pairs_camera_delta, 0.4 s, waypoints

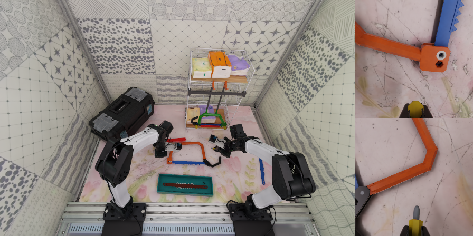R 234 187 915, -48 30 82, 37 -78 50, 14. L -89 213 896, 3 61 79, 10 79 -61, 13. Camera 894, 1 -63 -78

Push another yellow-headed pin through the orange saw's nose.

R: position x=-7 y=+6 z=-18 rotation rx=-4.1 ry=+12.2 rz=-18.2 grip=-14 | L: position x=+26 y=-4 z=-17 rotation rx=+6.1 ry=+17.6 rz=-17.8 grip=-13
